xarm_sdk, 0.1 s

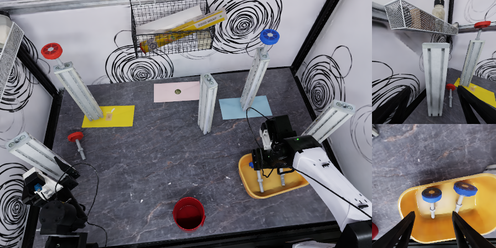R 298 -260 106, 23 2 -97, 5 -100 0, 68. L 231 418 237, 74 67 4, 67 -75 1, 89. Camera 15 4 865, 50 1 -87, -1 -100 -1
right.set_servo_cartesian([298.0, -260.3, 106.2, -179.8, -13.6, 3.1])
right.set_gripper_position(625)
left.set_servo_cartesian([230.9, 417.7, 237.0, 13.6, -87.8, -151.8])
left.set_gripper_position(818)

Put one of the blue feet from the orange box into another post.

right.set_servo_cartesian([300.7, -258.3, 94.9, -180.1, -13.8, 3.6])
right.set_gripper_position(638)
left.set_servo_cartesian([240.7, 423.3, 238.9, 19.2, -87.4, -157.9])
left.set_gripper_position(821)
